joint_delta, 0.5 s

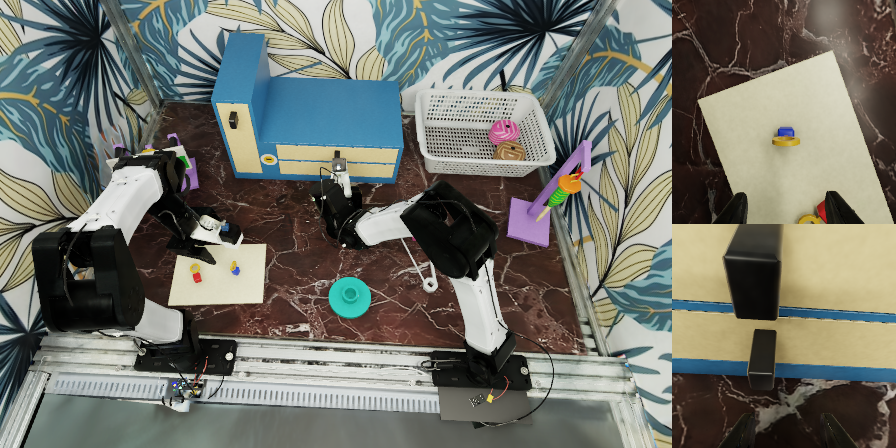R joints 48 122 66 21 43 20, 421 -1 47, 89 -1 -45, 4 -99 10, 36. L joints 7 80 56 -74 23 113, 199 263 101, -9 -39 -92, -97 25 -1, 43. Camera -173 6 848, 52 0 -86, 4 -100 2

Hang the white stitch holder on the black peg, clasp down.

R480336428256390596501 L500500500500500500501
